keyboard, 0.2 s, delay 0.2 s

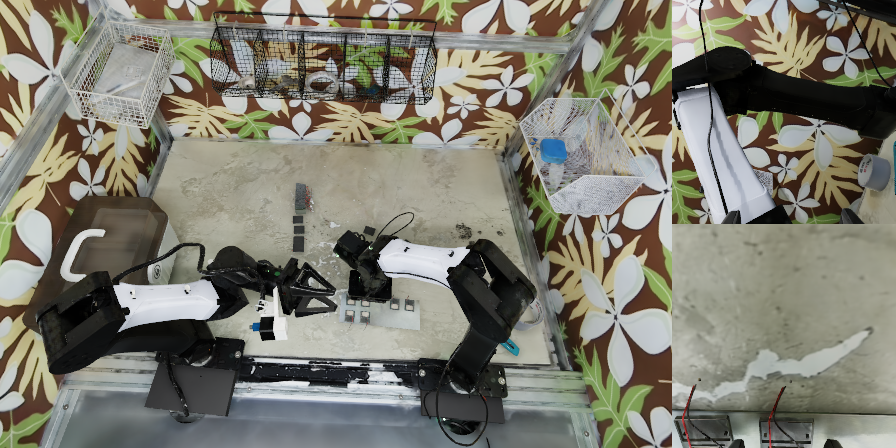R 93 903 335, -2 100 1, 100 2 -9, 34. L -1 652 239, 93 -17 -34, 6 95 -31, 43. Camera 926, 1 85 52, 100 -2 0

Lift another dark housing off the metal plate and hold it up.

R> d1 f4 s1 x1
